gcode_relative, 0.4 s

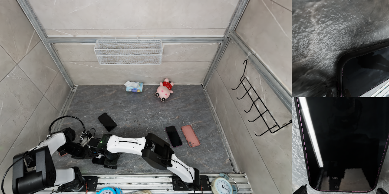R 118 118 29, -1 -1 -100, 99 -15 -1, 73. L 137 268 22, -9 -50 -86, -12 -85 51, 13. Camera -117 -57 888, 64 -1 -77, -1 -100 0

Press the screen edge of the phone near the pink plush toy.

T1 G91 G1 X-1.5 Y-0.9 Z0.1 A0.0 B0.0 C0.0 S72.4
T2 G91 G1 X0.4 Y-2.1 Z-5.6 A0.0 B0.0 C0.0 S12.8
